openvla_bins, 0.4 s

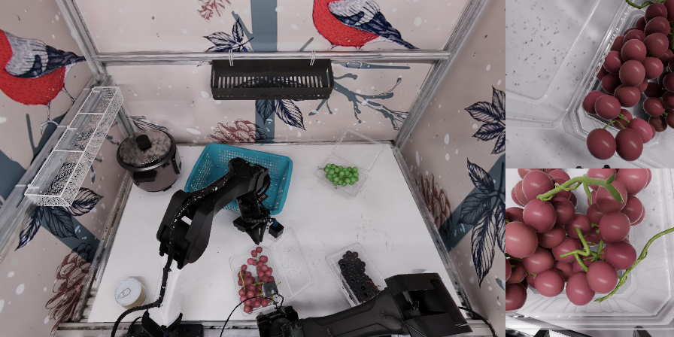R 51 397 751, -19 6 98, 96 -22 19, 48. L 16 220 849, 23 90 38, -71 42 -56, 8. Camera 885, -1 -64 -77

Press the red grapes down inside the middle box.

128 128 128 128 128 128 139 130 140 122 126 127 130 23
